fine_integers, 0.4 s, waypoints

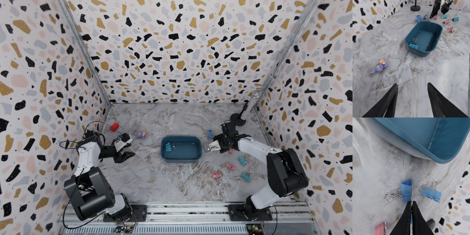R 354 -178 60, 42 28 -87, 81 33 49, 2. L 265 296 153, 39 -70 -59, -87 -49 0, 60. Camera -123 74 891, 64 -2 -77, -1 -100 2
35356,-17798,5963,15656,23857,7016,176,26535,29582,15341,21211,-12403,10664,5952

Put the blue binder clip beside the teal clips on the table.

34750,-17549,5524,15428,24061,6990,4438,26554,29548,15386,21206,-12425,10618,6001
